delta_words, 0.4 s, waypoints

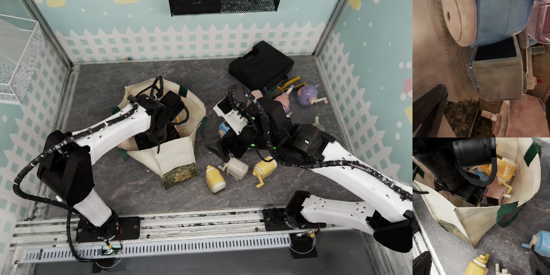R 38 612 349, -71 58 39, 56 15 81, 94. L -160 779 401, -13 98 12, 90 7 43, 88. Camera 873, 0 87 49, 100 0 0

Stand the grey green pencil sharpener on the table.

R right 0 tipaway 0 open 1 L left 6 down 45 away 5 tipaway 1 ccw 1 tipright 2 close 1
